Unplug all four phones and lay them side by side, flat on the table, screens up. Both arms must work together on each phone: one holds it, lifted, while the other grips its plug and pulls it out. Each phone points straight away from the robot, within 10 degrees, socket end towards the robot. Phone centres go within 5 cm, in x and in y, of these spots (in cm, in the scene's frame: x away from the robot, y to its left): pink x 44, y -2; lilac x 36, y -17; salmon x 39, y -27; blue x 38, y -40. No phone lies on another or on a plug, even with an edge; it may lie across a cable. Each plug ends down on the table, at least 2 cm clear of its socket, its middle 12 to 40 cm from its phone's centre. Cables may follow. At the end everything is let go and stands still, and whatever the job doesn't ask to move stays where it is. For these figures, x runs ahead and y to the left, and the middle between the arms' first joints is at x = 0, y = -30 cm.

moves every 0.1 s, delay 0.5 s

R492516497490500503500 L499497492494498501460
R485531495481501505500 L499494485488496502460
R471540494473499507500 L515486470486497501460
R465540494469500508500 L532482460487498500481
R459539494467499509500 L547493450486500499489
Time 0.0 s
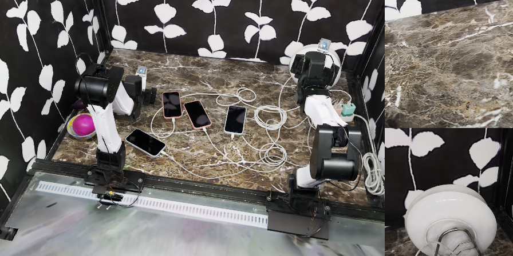C547 R603684495539515591591510459091 L445736523499534594597523493092

R457540492465499510500 L548503447485499499500
R455541491464499510500 L546508446484498499500
R454541490463499510500 L545505448486497499500
R453540489463498510500 L546500449487498498500
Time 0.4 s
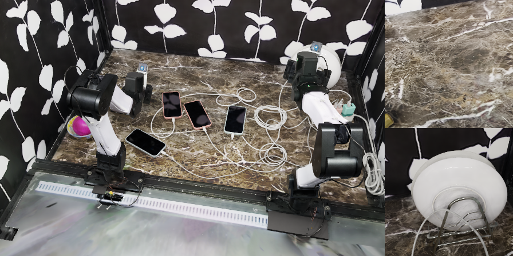C547 R595693495535533588592506461091 L449730518499539592597522492039

R451540488463497510500 L547499450488498498500
R451539487462497510500 L548501450487498499500
R449538486462496510500 L548504449487499500500
R450537487462496510500 L548503449487500500500
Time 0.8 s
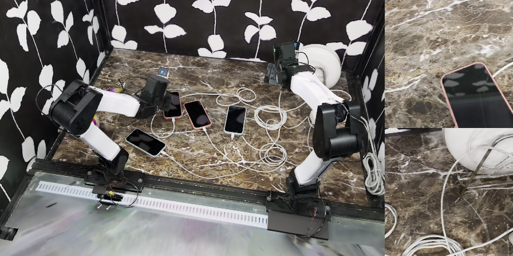C547 R579704497525563574594503466091 L471728501510549586596517479034

R451536486462496509500 L549502450488500500500
R456531487465496508500 L548500453489501501500
R460528488468496507500 L548500455490501501500
R469521491476497505500 L538499465493502501500
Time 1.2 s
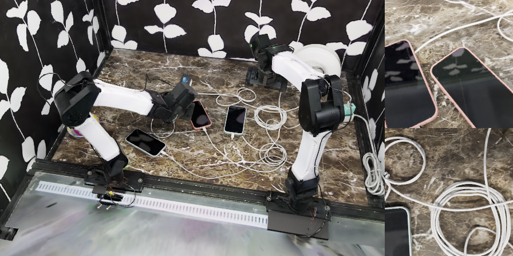C547 R560717499513589544596500472091 L495727482521560577594509468034

R477516497483498503500 L531499473495502501500
R488509494489499501500 L514501486497500502500
R495504491492500499500 L504502494499499503500
R500501489494501499500 L497502498499499503500
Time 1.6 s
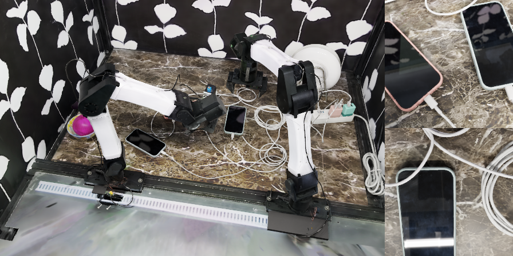C547 R544728501502599515597501478091 L516726465527568568592502461034

R501501491495501498500 L496502499500499503500
R501501493496501499500 L496502500500500503500
R501501493496500499500 L497501500500500503500
R500502494497500499500 L497501500
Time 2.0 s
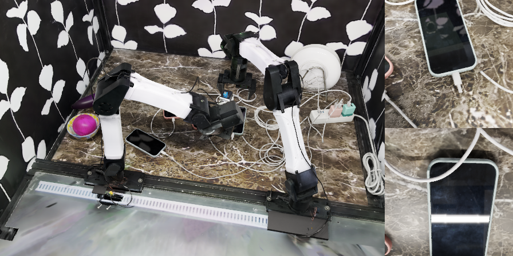C547 R538732503498600505598503480091 L525725459530570564591498459034

R500502496
R500502498
hold
hold
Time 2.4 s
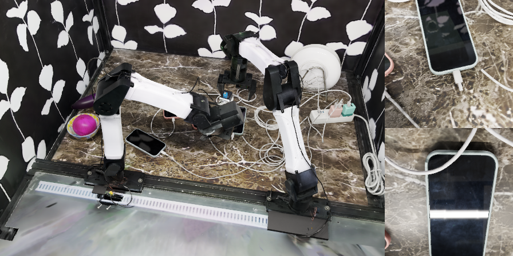C547 R538732502498600503598503479091 L524726459529571564591499459034

hold
hold
R499513506504501501500
R497526511507501502500
